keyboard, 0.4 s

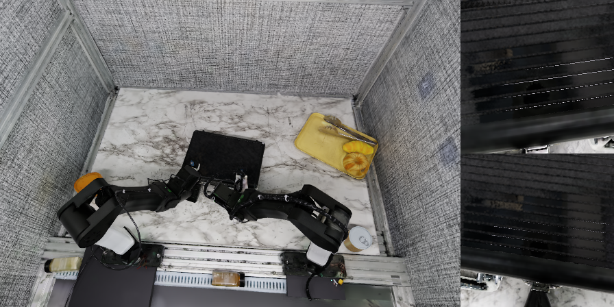R 32 960 367, 4 82 57, 100 1 -7, 0. L -148 975 408, 18 82 53, 94 1 -34, 0. Camera 992, 0 87 49, 100 0 0

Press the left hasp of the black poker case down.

R> a2 r17 s26 i5 q1 l1 z36 L> a4 r1 s11
